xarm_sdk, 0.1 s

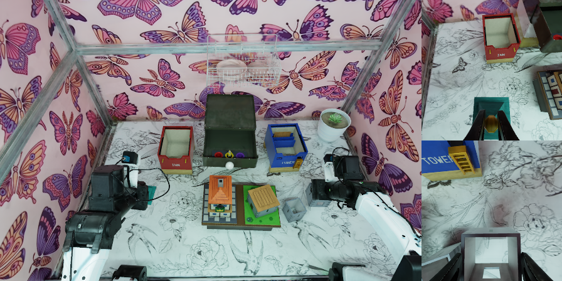R 292 -316 121, 49 -2 -87, -5 -100 0, 65. L 233 281 274, 74 -9 -66, -13 -99 -1, 13. Camera -123 71 906, 64 0 -77, -1 -100 -1
right.set_servo_cartesian([291.9, -315.6, 121.3, -179.9, -29.5, -2.7])
right.set_gripper_position(596)
left.set_servo_cartesian([232.7, 281.1, 274.4, -179.1, -48.5, -8.3])
left.set_gripper_position(118)

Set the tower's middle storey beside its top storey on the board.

right.set_servo_cartesian([304.6, -319.9, 90.3, -180.4, -32.0, -2.5])
right.set_gripper_position(542)
left.set_servo_cartesian([232.8, 281.1, 274.3, -179.1, -48.5, -8.3])
left.set_gripper_position(63)
